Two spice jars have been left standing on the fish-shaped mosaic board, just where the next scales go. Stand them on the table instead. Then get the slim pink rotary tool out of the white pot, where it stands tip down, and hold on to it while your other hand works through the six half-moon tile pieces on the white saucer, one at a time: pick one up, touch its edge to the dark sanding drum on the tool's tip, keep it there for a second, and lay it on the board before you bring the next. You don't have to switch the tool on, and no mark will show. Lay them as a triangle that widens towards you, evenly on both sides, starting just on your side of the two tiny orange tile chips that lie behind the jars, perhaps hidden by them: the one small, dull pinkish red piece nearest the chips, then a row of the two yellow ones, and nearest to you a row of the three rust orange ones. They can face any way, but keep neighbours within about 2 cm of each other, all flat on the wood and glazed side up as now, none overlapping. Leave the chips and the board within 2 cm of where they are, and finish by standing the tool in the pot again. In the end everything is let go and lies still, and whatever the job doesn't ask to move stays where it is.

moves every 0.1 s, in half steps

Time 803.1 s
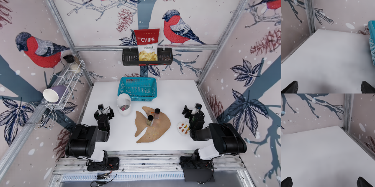C551 R604695370523518596596510475087 L428694367469521593595499532087

R491522497486500500479
R480542495470498499479
R453546494453494500488
R435534496446490498500
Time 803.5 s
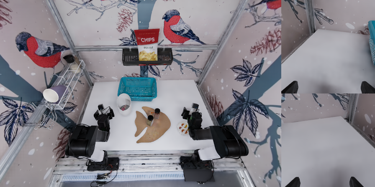C551 R598699370519530593597506478066 L428694367469521593595499532087

R414516495441486499500
R405518484431486497500
R400518471425486498500
R404514461424486496500
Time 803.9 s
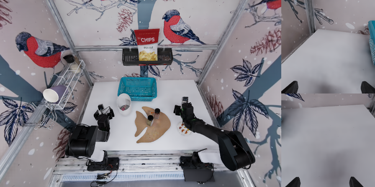C551 R579694372506552585600503491066 L428694367469521593595499532087

R410508450422488495500
R412508444422490492500
R411512437421490491500
R409512430419488492500
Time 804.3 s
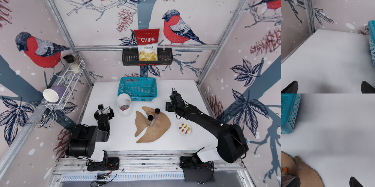C551 R560689370499575566600501501066 L428694367469521593595499532087

R409510427421488491500
R409506427423488491500
R415508433432490490500
R424512438438490490500
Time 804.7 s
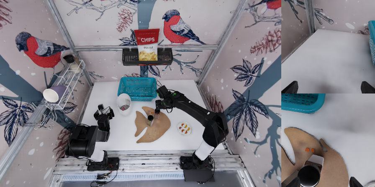C551 R541687366495591540600501509066 L428694367469521593595499532087

R446514452453494491500
R464514466467496494500
R488512469479500493500
R501506476486502495500
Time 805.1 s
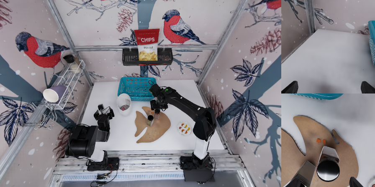C551 R534688363496596528599501512066 L428694367469521593595499532087

R504502482489502495500
R502502486491502495500
R503502489493500496500
R504504487493500496500
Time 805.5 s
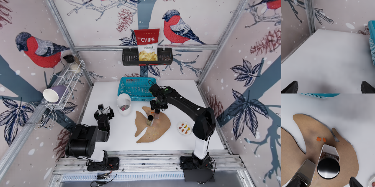C551 R534688363496596526599501512066 L428694367469521593595499532087

R503504489494500497500
R501502493
hold
hold
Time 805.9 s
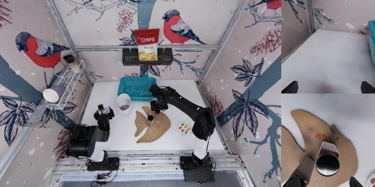C551 R535688361497597524599500511066 L428694367469521593595499532087

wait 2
R500510503
R502520504
R504540504
R507560504
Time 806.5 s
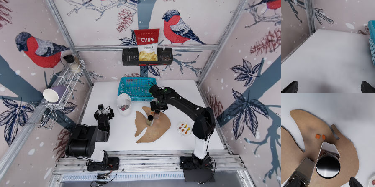C551 R535691361498597523599500511066 L428694367469521593595499532087

R509564505
R506556511501502501500
R502538513
R500530511
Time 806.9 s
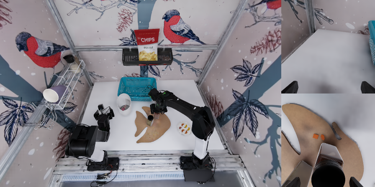C551 R535698361498597523599500512066 L428694367469521593595499532087

R503520508
R506516506
R509514503
R510514501
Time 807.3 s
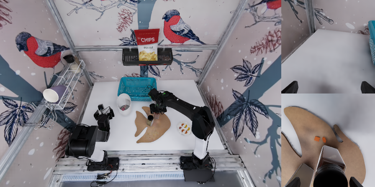C551 R534699362497597524599500512066 L428694367469521593595499532087

R510514501
R510510501
R506504503
R504502501
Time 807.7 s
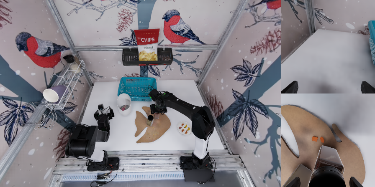C551 R535700362497597524599500511066 L428694367469521593595499532087

hold
hold
hold
hold
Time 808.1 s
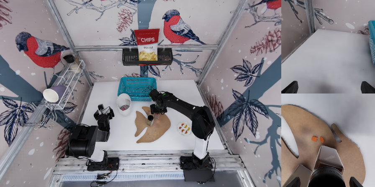C551 R535700362497597523599500511066 L428694367469521593595499532087

R501498501501500499460
R501498501501500499460
R500498500500500500460
R500498500500500500460
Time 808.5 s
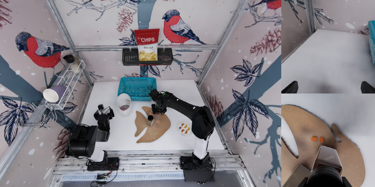C551 R535700362498597523599500511042 L428694367469521593595499532087

R500498500500500500460
R500498500500500500460
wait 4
R500480500
R500462500
R500458506
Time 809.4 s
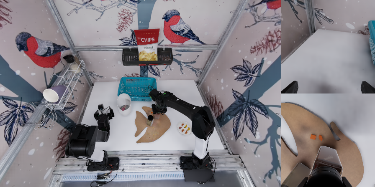C551 R536699361499598522599499511042 L428694367469521593595499532087

R502458513
R512464536504496501490
R527470556503492500490
R546476591501488501490
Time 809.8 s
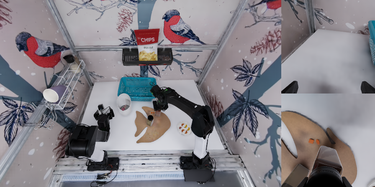C551 R539695367498597522599499511042 L428694367469521593595499532087

R559480615503484503490
R570486630503480503490
R570488633503476500490
R559496620501472501490
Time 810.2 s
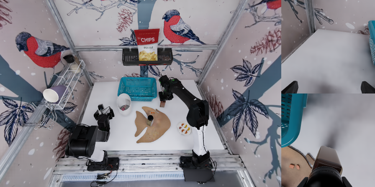C551 R552694390497597523599500514042 L428694367469521593595499532087

R548504604501472501490
R531514566499476501490
R518520542497480500490
R502516516499484501490
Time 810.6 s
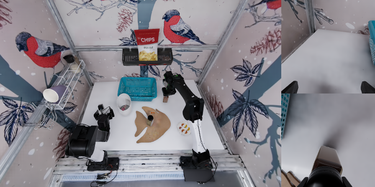C551 R560699402496597522598499522042 L428694367469521593595499532087

R493510504500488503490
R489504503503492506490
R489504506504494504490
R489494509507496504490
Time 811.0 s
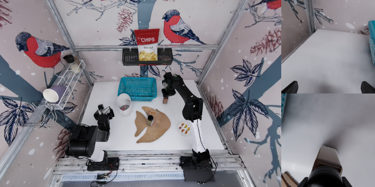C551 R560702402496598520597499525042 L428694367469521593595499532087

R490492507506496506490
R492492503504498504490
R492492500
R492492500
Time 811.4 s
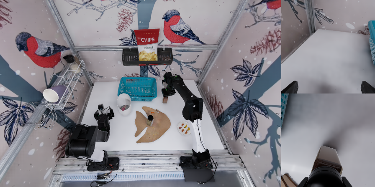C551 R559702402495598521597499525042 L428694367469521593595499532087

R492492500
R492492500
R493492499
R494492500
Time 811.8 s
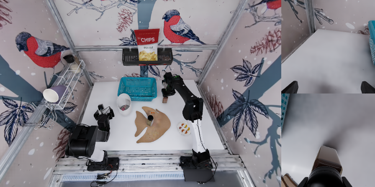C551 R559702403495597522597499525042 L428694367469521593595499532087

R496492499
R496492499501498501525
R496492499501498501525
R497490500501498501522
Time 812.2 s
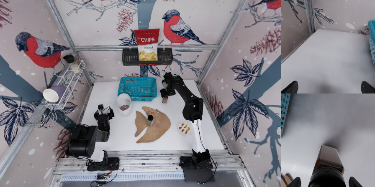C551 R559702402494598521597500526065 L428694367469521593595499532087

R500484503
R501462501
R501442501
R501428501
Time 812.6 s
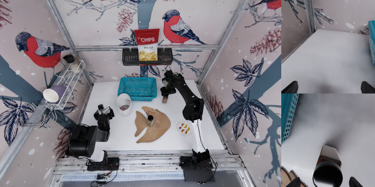C551 R558693404492596526596501526065 L428694367469521593595499532087

R503440497
R498496473486500495500 L508520491484502499460
R492544451474498492500 L517540485467504499460
R475566416470498491500 L536534476453510497465
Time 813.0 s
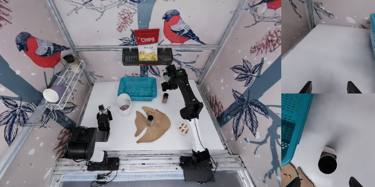C551 R558684403491595529596501527065 L429697365470529591595502531044

R450556402479494493500 L556520470445514494485
R424528380493494496500 L574492469440518493492
R399472406520494505500 L582484460436520492500
R393460415528496508500 L585486448430520492500
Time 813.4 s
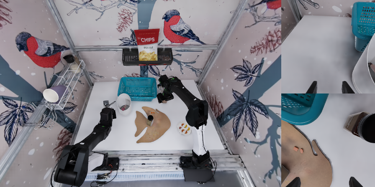C551 R546691378492599515594502535065 L442689364482547587598503519033

R403476408520498505500 L583486439429520493500
R410498400513500501500 L583484436429520493500
R414506396507502498500 L585476434432520493500
R421506403507504498500 L579478443438518493500
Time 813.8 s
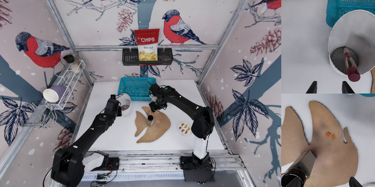C551 R530689358489598518590502543065 L457681361495569573600502505033

R431500413507506498500 L572482447445516494500
R455498440507510498500 L553490462460510495500
R472498462507512498500 L539490474474506495500
R491500489506512497500 L521494481484502496500
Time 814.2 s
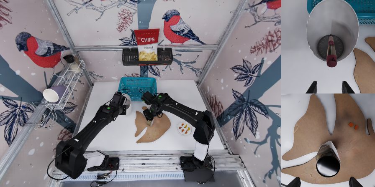C551 R521689346488598518589503545065 L466678357500580560600501499033

R503502503507512496500 L511494488491500497500
R507500510507510496500 L507492493
R507500510506508494500 L507490496
R507500510504506496500 L507490498
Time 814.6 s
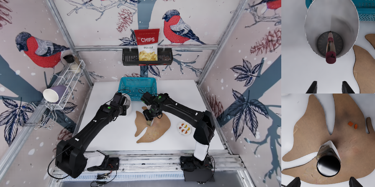C551 R521689346489597519591502542065 L466679356500582557600500499033

R506500508504506496500 L508488500
R504500507504506496500 L507490501
R503500506 L504494501
hold
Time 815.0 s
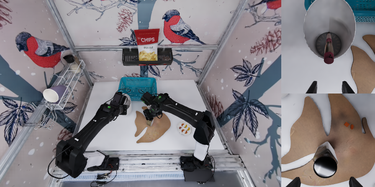C551 R522689347491597522592500540065 L467677356501582558600499499033

hold
hold
hold
hold
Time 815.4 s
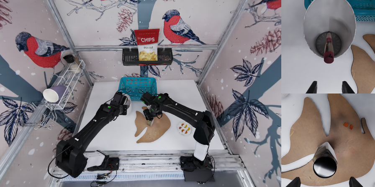C551 R521689347491597522592500540065 L467677356501582557600499499033

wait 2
R500504500
R500504500
R500520500 L500508508
R500534500 L499516518
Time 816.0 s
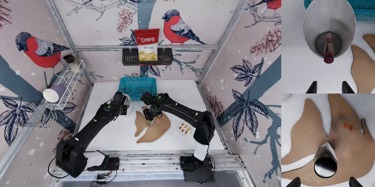C551 R521689347490597523592500540065 L467678356501582557600499499033

R501560499 L501534531
R503578500 L500546541
R500568503 L497546538
R494550506 L495544531
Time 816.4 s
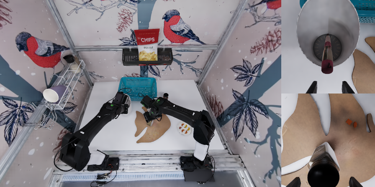C551 R522697346492597521592499540065 L468683361501583556600499499033

R493530507 L496528518
R497522506 L495518511
R501520501 L493514504
R504522498 L492514500
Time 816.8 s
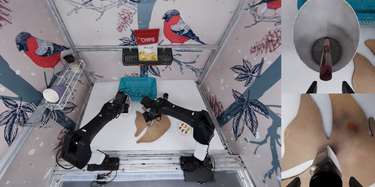C551 R521698348490597523592500540065 L468684364502582558600498499033

R506522497 L490516499
R507522496 L491516497
R506518497 L491512497
R503510500 L496506499
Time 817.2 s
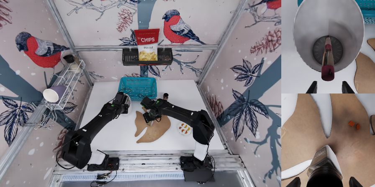C551 R521700347491597522592499540065 L467686363502582557600499499033

R501504501
hold
hold
hold
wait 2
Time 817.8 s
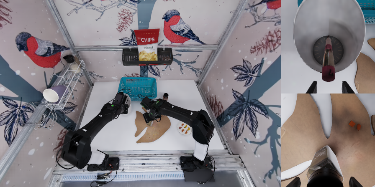C551 R521700347491597522592499540065 L467686363501582557600499498033

R500500497499498501460
R499500499499498501460
R499498499500498500460
R499500499500498500460
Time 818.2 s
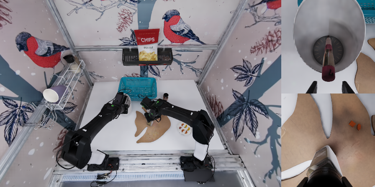C551 R521700347491597522592499540043 L467686363501582557600499498033

R499500499500500500460
R500500500500500500460
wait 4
R500482500
R500464500
R501458501
